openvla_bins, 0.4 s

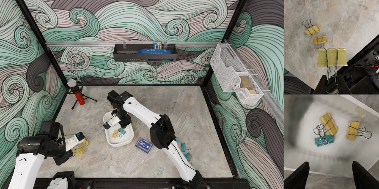R -132 172 898, -18 63 75, -64 -66 40, 69. L -356 290 716, 7 48 87, 66 64 -41, 20. Camera 893, 0 -66 -75

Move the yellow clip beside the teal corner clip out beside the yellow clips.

128 128 128 129 127 128 190 128 128 128 128 128 128 0
